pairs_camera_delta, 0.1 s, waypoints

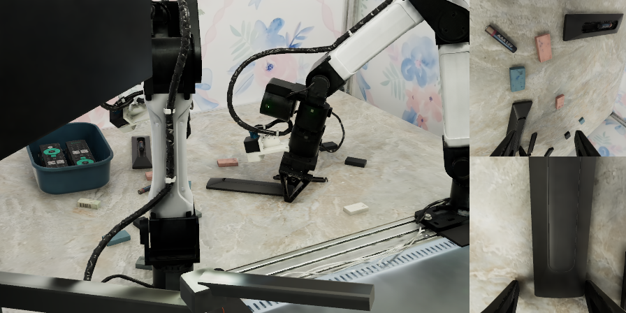R 115 66 1411, -21 88 42, 18 -39 90, 62. L -116 -47 1376, 5 56 83, -12 -82 56, 51. Camera 639, 1 -92 -40

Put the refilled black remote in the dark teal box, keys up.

R: position x=-9 y=-9 z=+3 rotation rx=+0.8 ry=-1.3 rz=+3.1 grip=+1 | L: position x=+11 y=-17 z=-2 rotation rx=+9.3 ry=+3.0 rz=+1.1 grip=+12
